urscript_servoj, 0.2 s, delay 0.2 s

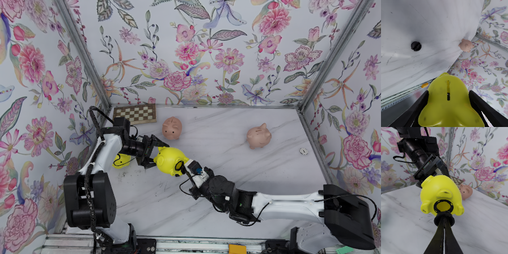R joints 69 86 44 29 24 -1, 218 89 202, 70 68 -22, 71 -69 11, 1. L joints 4 91 70 -63 57 -39, 301 188 186, 13 -83 -54, 58 -38 72, 73. Camera -136 62 884, 64 2 -77, 1 -100 -1
servoj([1.2121, 1.5095, 0.7658, 0.4996, 0.4194, -0.0225]) # right
rq_move(253) # right
servoj([0.0714, 1.5860, 1.2161, -1.0977, 0.9907, -0.6752]) # left
rq_move(56) # left

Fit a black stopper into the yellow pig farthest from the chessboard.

servoj([1.1827, 1.5599, 0.7971, 0.5325, 0.3649, -0.0795]) # right
rq_move(255) # right
rq_move(162) # left
